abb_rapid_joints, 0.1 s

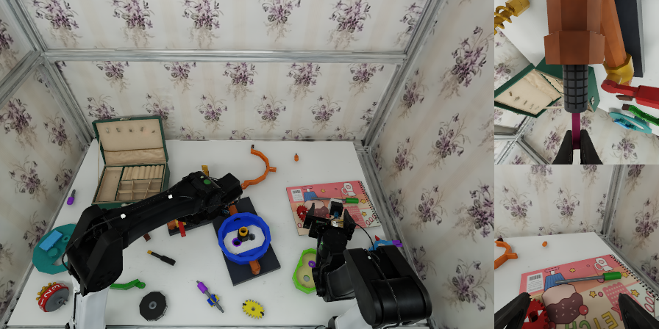R joints 5 91 8 75 20 1, 347 -324 114, 96 -24 -12, -24 -97 2, 89. L joints -46 116 98 -73 -49 46, 356 119 145, 53 54 -65, -84 22 -50, 6. Camera -113 -62 867, 65 -1 -76, 0 -100 2
T_ROB_R: MoveAbsJ [5.0,91.5,8.5,74.9,19.9,1.1], vmax, fine, tool0;
T_ROB_R: g_MoveTo 89.0;
T_ROB_L: MoveAbsJ [-46.0,116.4,97.6,-73.2,-49.0,46.4], vmax, fine, tool0;
T_ROB_L: g_MoveTo 6.2;

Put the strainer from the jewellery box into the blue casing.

T_ROB_L: MoveAbsJ [-46.3,117.9,98.5,-72.9,-49.2,45.9], vmax, fine, tool0;
T_ROB_L: g_MoveTo 0.0;
